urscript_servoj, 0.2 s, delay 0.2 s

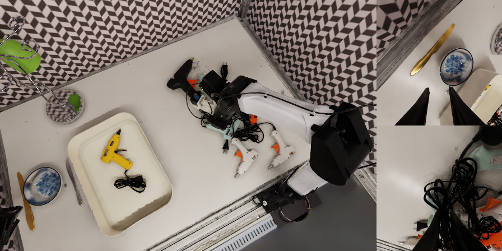R joints 17 102 71 -53 -1 -18, 321 -201 49, 7 4 -100, 56 -83 0, 20. L joints 38 97 75 -54 18 -10, 311 481 106, 35 -11 -93, 67 -67 33, 35. Camera 146 5 750, 28 -14 -95, -45 -90 0
servoj([0.2996, 1.7851, 1.2353, -0.9318, -0.0249, -0.3071]) # right
rq_move(199) # right
servoj([0.6617, 1.7008, 1.3014, -0.9485, 0.3176, -0.1822]) # left
rq_move(159) # left

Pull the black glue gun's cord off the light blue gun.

servoj([0.4268, 1.8271, 1.3330, -0.9706, 0.0198, 0.1623]) # right
rq_move(255) # right
rq_move(158) # left
